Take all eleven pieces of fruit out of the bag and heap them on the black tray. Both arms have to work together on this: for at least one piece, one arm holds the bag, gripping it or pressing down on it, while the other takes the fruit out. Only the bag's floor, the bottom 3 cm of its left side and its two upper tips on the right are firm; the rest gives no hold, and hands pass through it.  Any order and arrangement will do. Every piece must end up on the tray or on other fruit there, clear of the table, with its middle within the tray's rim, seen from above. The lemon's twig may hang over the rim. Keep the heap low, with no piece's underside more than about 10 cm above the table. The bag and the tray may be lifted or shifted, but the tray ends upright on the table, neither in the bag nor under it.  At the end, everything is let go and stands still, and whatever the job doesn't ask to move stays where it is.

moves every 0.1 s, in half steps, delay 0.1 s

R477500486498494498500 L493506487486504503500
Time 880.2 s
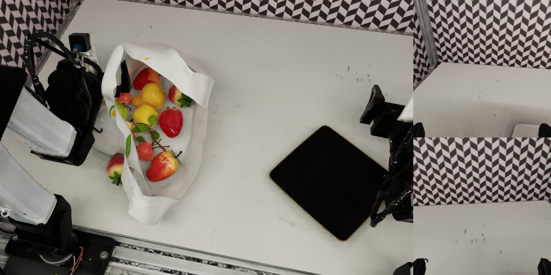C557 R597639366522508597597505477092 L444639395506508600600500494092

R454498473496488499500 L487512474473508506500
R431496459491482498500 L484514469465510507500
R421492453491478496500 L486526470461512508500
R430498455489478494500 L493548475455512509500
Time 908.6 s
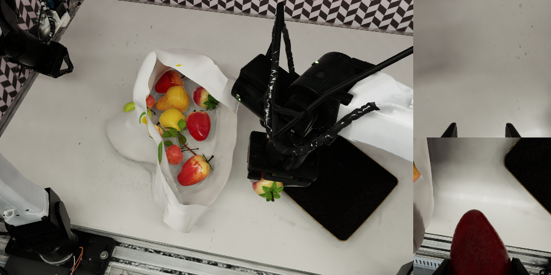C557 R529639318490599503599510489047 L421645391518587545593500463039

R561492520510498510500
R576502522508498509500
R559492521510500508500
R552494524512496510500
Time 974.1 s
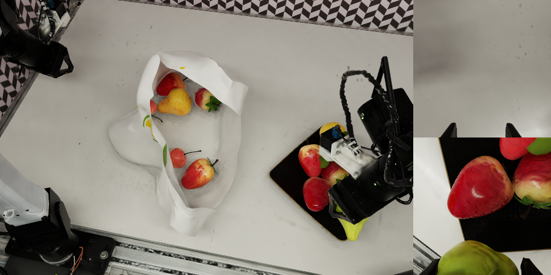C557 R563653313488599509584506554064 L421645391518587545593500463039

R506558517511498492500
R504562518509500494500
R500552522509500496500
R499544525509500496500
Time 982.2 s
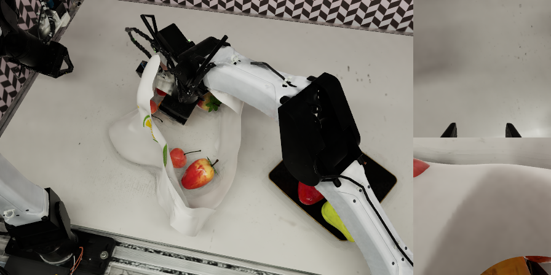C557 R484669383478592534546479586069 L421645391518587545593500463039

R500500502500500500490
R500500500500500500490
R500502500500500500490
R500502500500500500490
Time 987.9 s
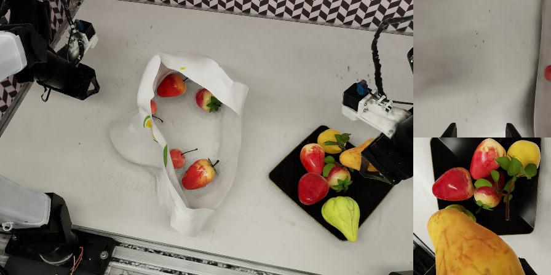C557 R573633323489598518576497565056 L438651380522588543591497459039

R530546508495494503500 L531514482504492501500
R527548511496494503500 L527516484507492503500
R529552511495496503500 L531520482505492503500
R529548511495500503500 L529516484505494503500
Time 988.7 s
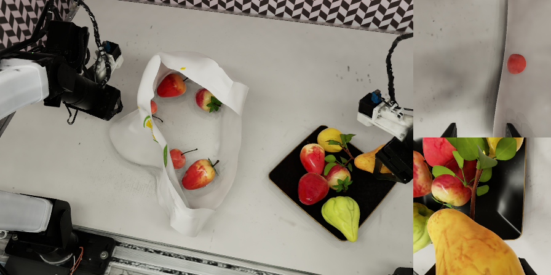C557 R584646329489598513577500563056 L449656373521588543591498458039

R507522493 L507508496504494501500
R505518493495500503500 L506506499504494501500
R504516491 L506504499504494501500
R504516491 L506504499504494501500
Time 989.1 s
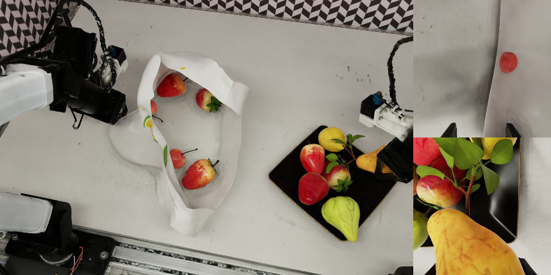C557 R586649331489599513578501563056 L451658371522588542591498458039

R504516489 L505504497504494501500
R499514486 L500504500504494501500
R495508485 L496502503504494501500
R493506483 L495500505504496501500
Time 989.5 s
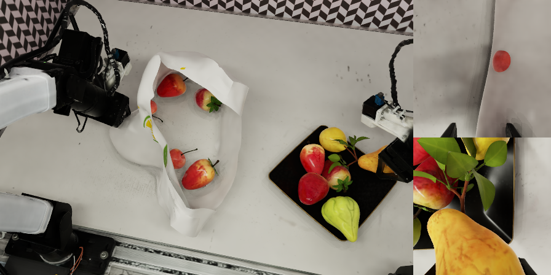C557 R587651332489599513578501563056 L453659370521588543591498459039

R493504483495500503500 L495498503504496501500
R492504481495500503500 L495500503504496501500
R492504481495500503500 L495500503504496501500
R493502483495500503500 L496500503
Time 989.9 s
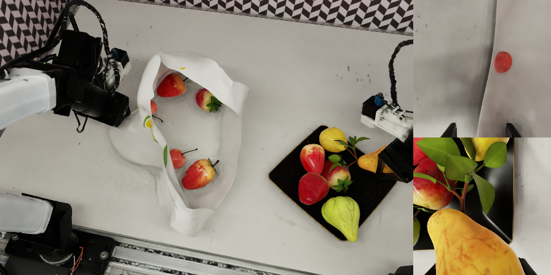C557 R587652331489599513578501563056 L452659370521588543591498459039

R493500487
R496498491
R497496495
R497496496
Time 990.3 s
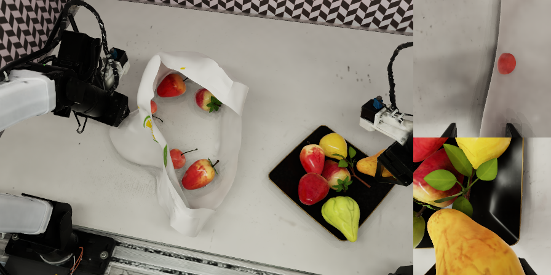C557 R587652330488599510578503563056 L452659371520587545592499461039

hold
hold
hold
hold
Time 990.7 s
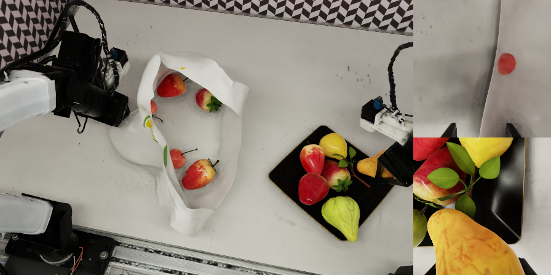C557 R586652329488599510578503563056 L452659371520587545592499461039

hold
R509508504
R516516507
R513526505
R509536506
R505552507 L502522498
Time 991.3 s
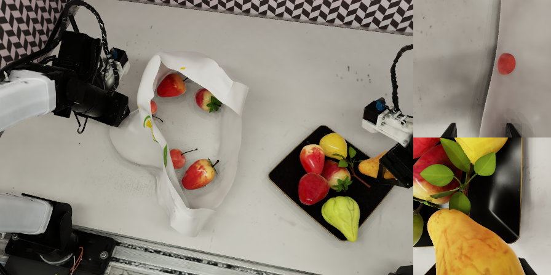C557 R588653329488599511578503562056 L452659371520587545592499461039

R506564509 L503546495
R507562513 L502558498
R507554515 L501558504
R508538519506498499500 L503540514
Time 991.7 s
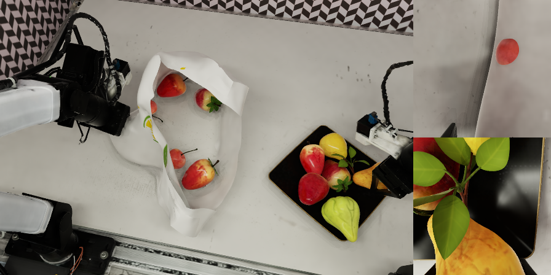C557 R587662328487599508578505562056 L452665369520588543592499460039

R508528519506498499500 L503528516
R505518515504500499514 L503514516506500499495
R504514511504500499512 L502508512504500499495
R504510507502500500507 L502504508502500500490
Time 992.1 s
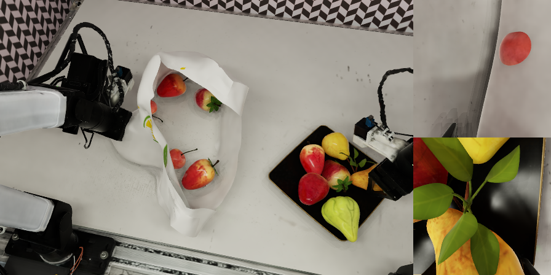C557 R588665329488599510578503563064 L452670369520587545592499460037

R503510505 L499506506500500500490
R503508505 L498508502498500502490
R503508505 L498506500496500503490
R503508504 L500502500498500502490
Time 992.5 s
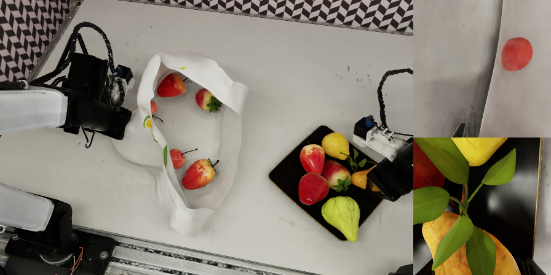C557 R588666330488599511578503563068 L452670370520587545592499460023

R502506502 L500500502500500500490
L500498502500500500492
L500498502500500500493
L500498502500500500495
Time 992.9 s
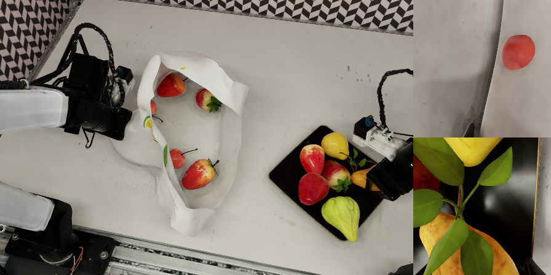C557 R588666330488599511578503562068 L452671370520587545592500460008

L500498502500500500495
hold
hold
L496498503
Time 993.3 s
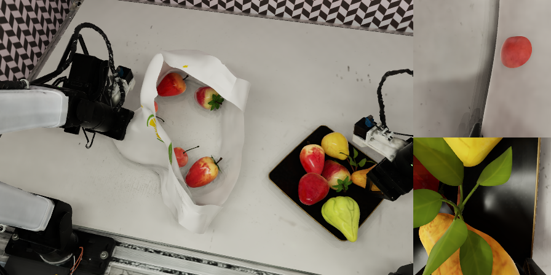C557 R588666330488599511578503563068 L453670370521587545592498460002

L495498503
R502478498 L495500503501500504505
R502458498 L494500501
R493430495 L494502501
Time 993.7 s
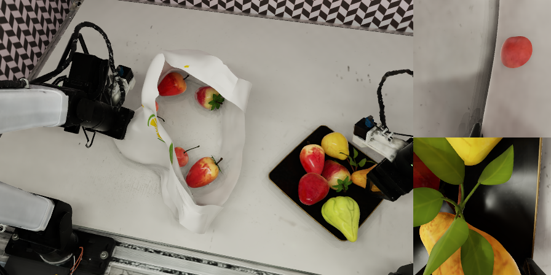C557 R588666329487599510578504563068 L453670370522587544592498460002

R484406499506500499500 L494502501
R479406496507500496500 L494502501
R457418488505502497500 L496502501
R437432482504504497500 L496502501
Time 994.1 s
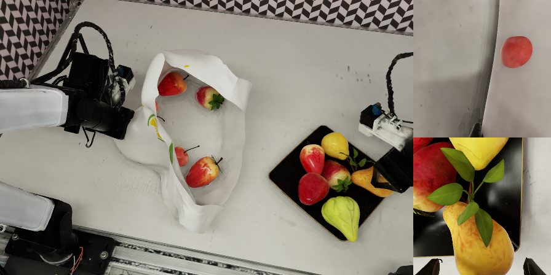C557 R587655330488598513578501563068 L453670370522587544592498460002

R427436480504506497500 L496500501
R453450487503510495500 L494500501
R455450491507512495500 L494500501
R449454492507514493500 L496500501
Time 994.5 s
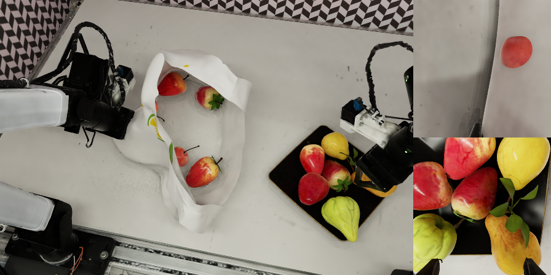C557 R576648327487598514576501565068 L453670370521587544592498460002

R431448489511510494500
R451452498511512494500
R453454499513516495500 L496500501
R447456500513516493500 L496500501
